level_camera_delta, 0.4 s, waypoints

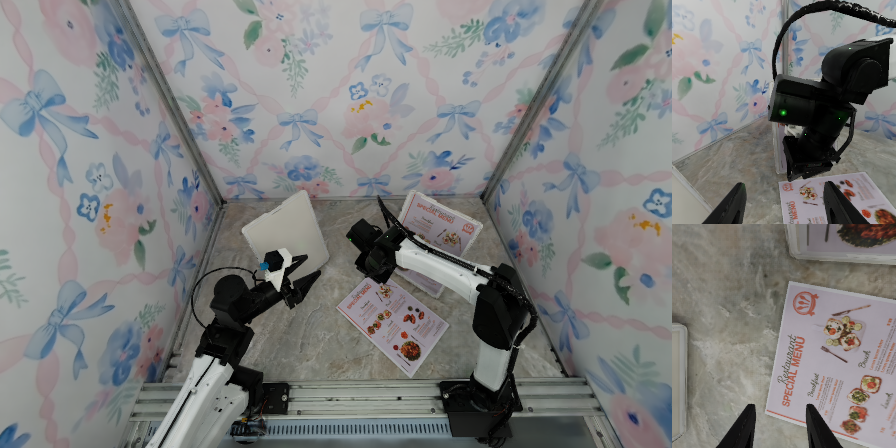R 93 754 430, -6 96 28, 82 21 -54, 34. L -73 574 342, 79 0 61, 61 -1 -79, 52. Camera 885, -1 77 64, 100 2 0

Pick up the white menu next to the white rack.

R479555501474513495494 L500500500500500500499
